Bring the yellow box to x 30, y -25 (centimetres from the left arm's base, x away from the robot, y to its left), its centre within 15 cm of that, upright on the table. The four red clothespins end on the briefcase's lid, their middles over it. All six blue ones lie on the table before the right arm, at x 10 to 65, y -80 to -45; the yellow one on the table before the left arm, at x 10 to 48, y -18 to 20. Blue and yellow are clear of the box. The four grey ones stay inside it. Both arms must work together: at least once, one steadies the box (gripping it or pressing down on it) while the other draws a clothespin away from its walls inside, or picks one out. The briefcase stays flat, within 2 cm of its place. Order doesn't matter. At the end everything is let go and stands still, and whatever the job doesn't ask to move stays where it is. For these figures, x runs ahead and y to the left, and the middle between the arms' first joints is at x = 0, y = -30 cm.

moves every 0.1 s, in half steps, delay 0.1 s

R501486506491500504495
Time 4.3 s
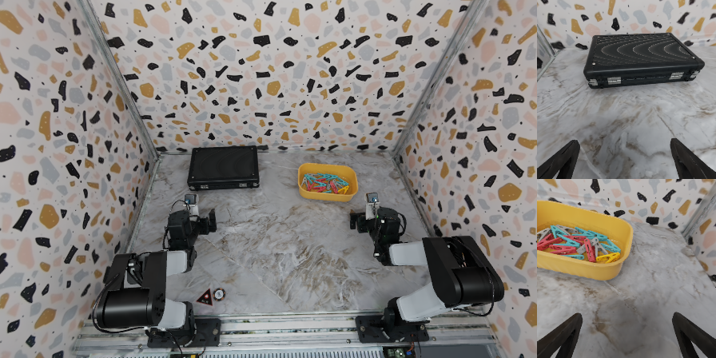C550 R592703382504544590598483504093 L440699376505540592600496496094

R502472514481502510495
R502454530470502517490
R502448536464504522490
R501474532451506523490
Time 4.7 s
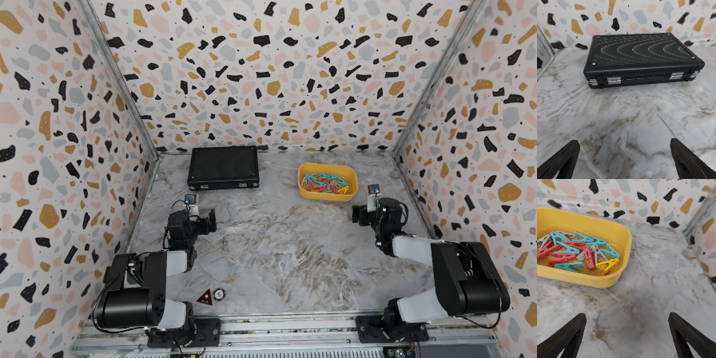C550 R593692390502551586599489504079 L440699376505540592600496496094

R499502522439506526490
R499528522433506526490
R501544523431506527490
R499548524432508524490
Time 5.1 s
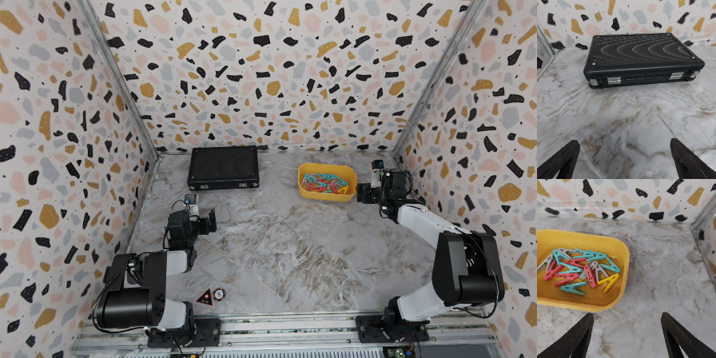C550 R594689400498570571600500503064 L440699376505540592600496496094

R498544527435508526490
R497534508451506518490
R497530503455506517490
R497528499457506516490
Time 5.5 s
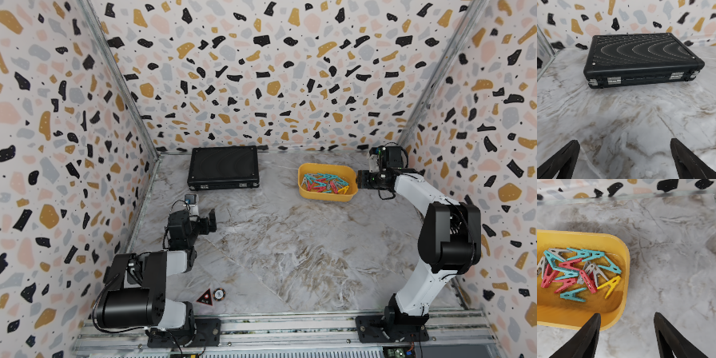C550 R594692406494582556600508499051 L440699376505540592600496496094

R498522516459508515494
R500520504469506513500
R499522492470506511500
R499520487470504511500
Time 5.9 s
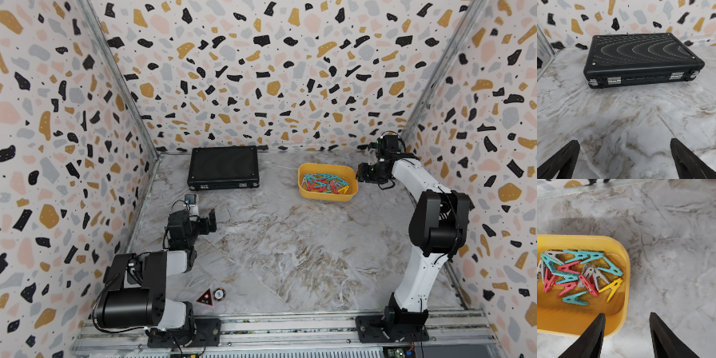C550 R594693411491589544599512495045 L440699376505540592600496496094

R500516500473504509500
R501516502475506508500
R500520496475506508500
R498518496475506508500
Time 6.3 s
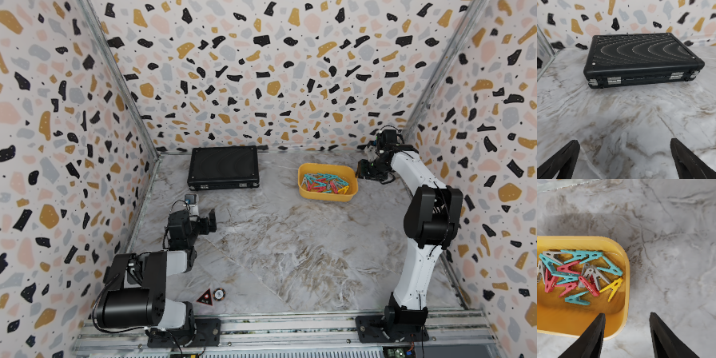C550 R594693414489592538599514493045 L440699376505540592600496496094

R498518496478504509500
R501516491480504509500
R500516485483504507500
R499516483486502504500
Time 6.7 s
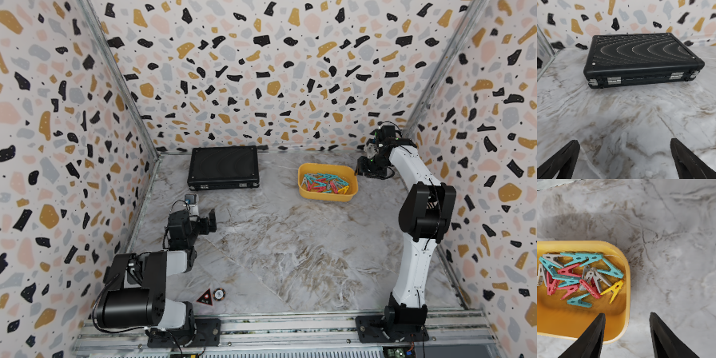C550 R594693416488593534598516491045 L440699376505540592600496496094

R498514486489502505500
R497512488491502504500
R498512490491502504500
R499512494493502503500
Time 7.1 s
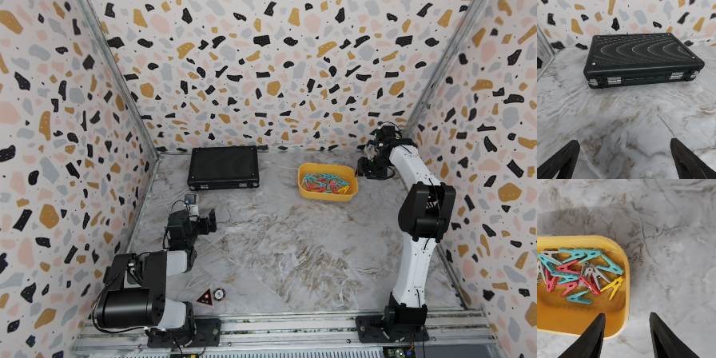C550 R594694414487594531598516490045 L440699376505540592600496496094

R500508496
R501504497
hold
hold
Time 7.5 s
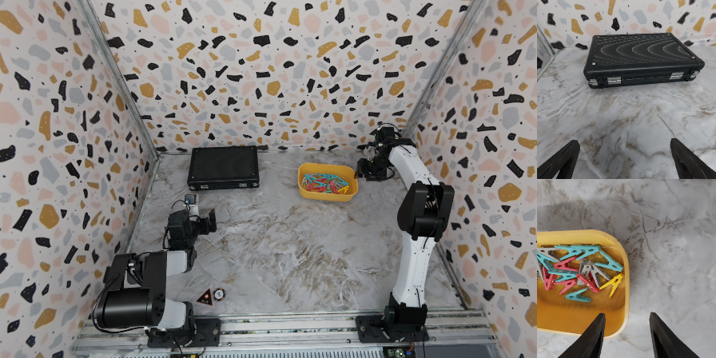C550 R594695413487595529598517489045 L440699376505540592600496496094

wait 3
R498516505
R496530510
R494546518
R492556517
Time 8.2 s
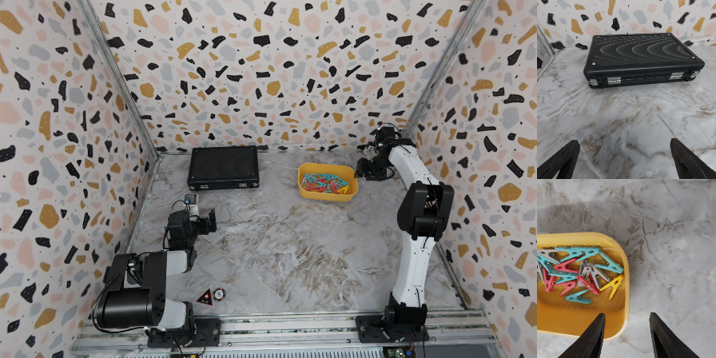C550 R594696415487594530598517489045 L440699376505540592600496496094

R492556512500498500500
R493548509
R493538509
R493530509
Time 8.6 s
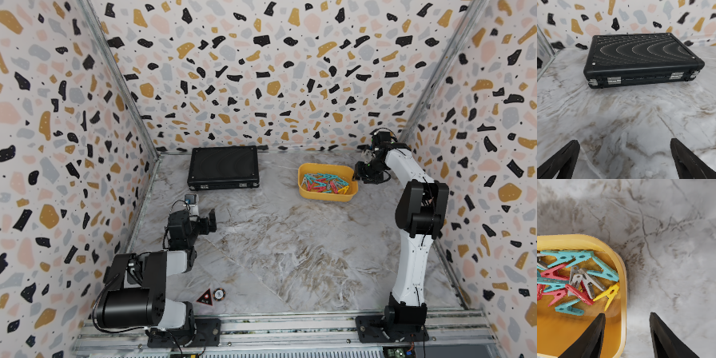C550 R594703417487595530598517489045 L440699376505540592600496496094

R492532508
R493530503
R493532503
R492532501
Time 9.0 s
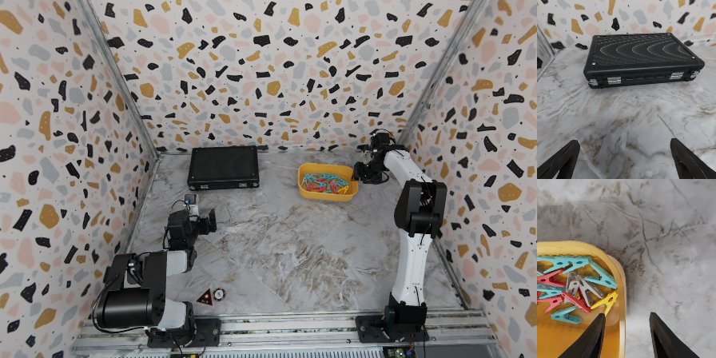C550 R594705418487594531598517489045 L440699376505540592600496496094

R492530501
R491526499497498499495
R490522496497498499495
R491518495497498499490
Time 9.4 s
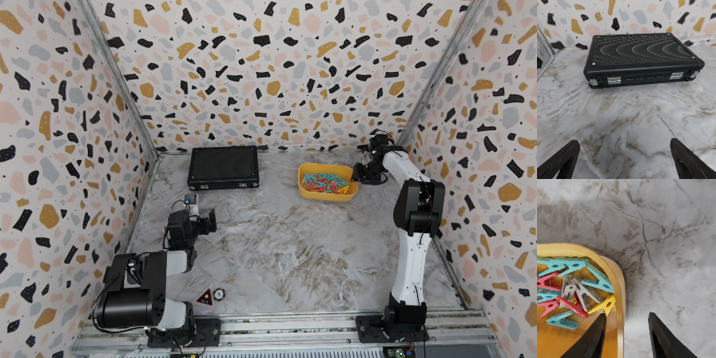C550 R594707419487594530598517489039 L440699376505540592600496496094

R491514495499498498490
R491514495499498498490
R491514495499498498490
R492508497499498498490
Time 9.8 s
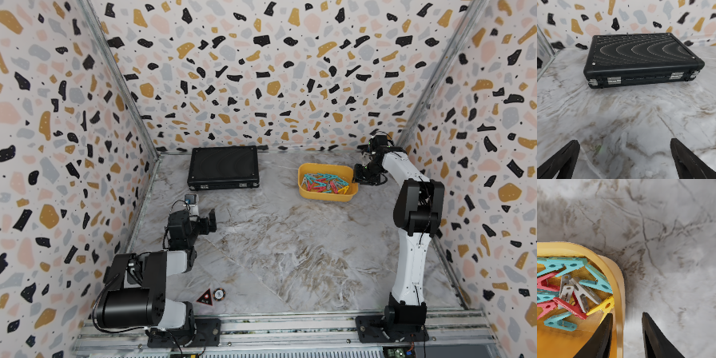C550 R594709418487595530598517489025 L440699376505540592600496496094

R494502501502500499490
R499498503502500499490
R503498501500500500491
R504494500500500500493
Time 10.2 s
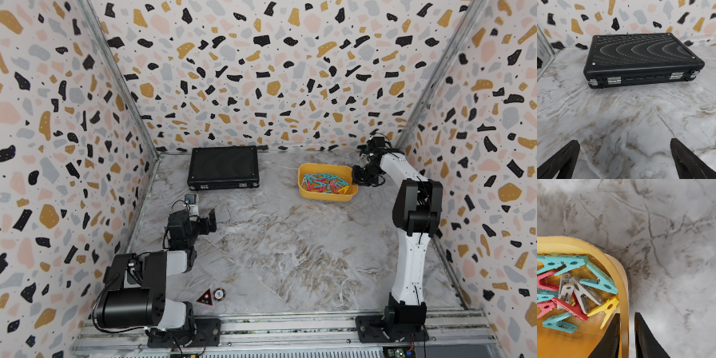C550 R593710418486594530598517490009 L440699376505540592600496496094

R504494500500500500495
R504496500500500500495
R504496500500500500495
R503496501500500500495
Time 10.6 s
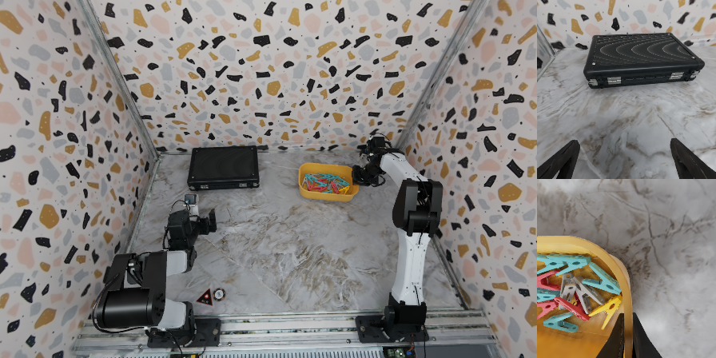C550 R593709418486595530598517490005 L440699376505540592600496496094

R503494501500500500495
R500496500500500500505
R501496502
R499496503
R499496503
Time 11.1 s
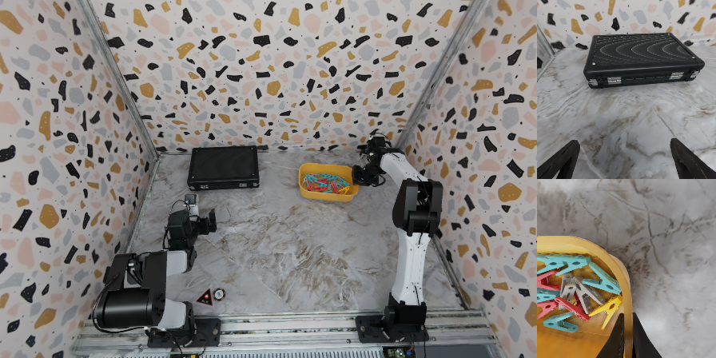C550 R593709418487595529598517490005 L440699376505540591600496496094

R497498503
R500498504
R500498504
R500498504
R497498503
R497500503
R497500503
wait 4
R499486503 L514492492492504506495
R499474503 L530484483484508513495
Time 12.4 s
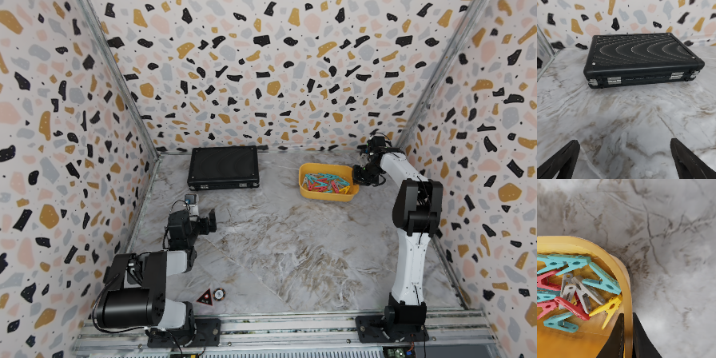C550 R593709418487595529598517490005 L440699376505541591600496496092

R488454488 L547468473476512521490
R478440468500496500500 L555456472472516527490
R463452439 L548470469468514527490
R449452420 L538492462462512527490
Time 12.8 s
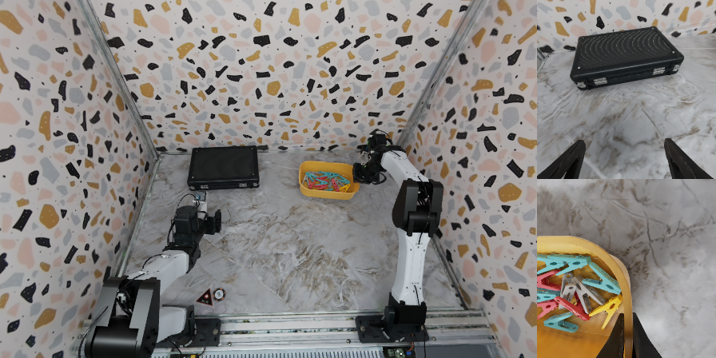C550 R592707417487595529598517490005 L450691373510549587599505486079

R442452416502496499500 L530508459462510527490
R443454427508498499500 L530504459463510526490
R448460435511500500500 L531492461469512524490
R456468436511502500500 L531484465474512522490
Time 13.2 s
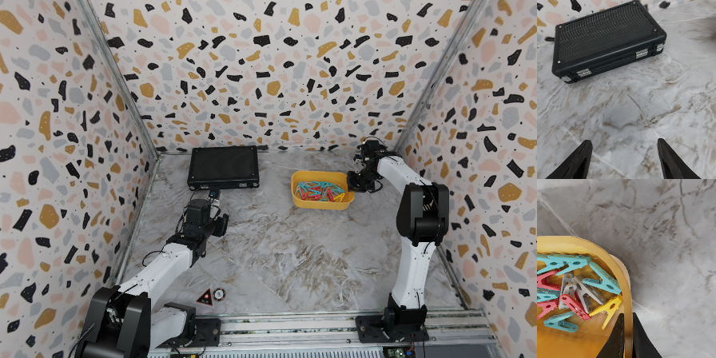C550 R582705403485596525598517494005 L458692367510565575596512477064

R455470434509502501500 L531482465474514522490
R453470435511502500500 L533484464474514520490
R453470435510502498500 L533486466476514519490
R452472433510502498500 L535494465474516520490
